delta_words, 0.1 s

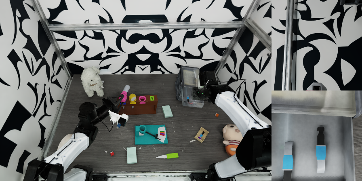R 353 691 530, 13 81 57, 99 -8 -12, 29. L -70 624 447, 75 1 67, -4 100 3, 40. Camera 889, 0 78 63, 100 0 0

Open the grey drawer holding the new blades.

R right 7 down 21 away 2 tipnear 11 tipright 1 close 1 L right 0 close 40
